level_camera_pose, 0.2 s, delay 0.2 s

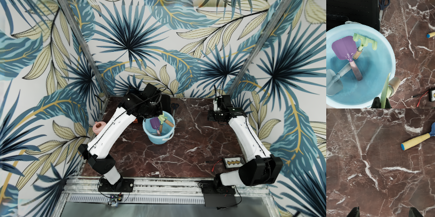R 341 658 462, 6 85 52, 100 -1 -9, 52. L -15 547 407, 33 82 46, 93 -37 -1, 4. Camera 886, 2 78 62, 100 -3 0
R585665365506585552600499491052 L496637352533582546593463499004

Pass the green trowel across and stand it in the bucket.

R592671374516590541594499467053 L493645352509583556594475523000
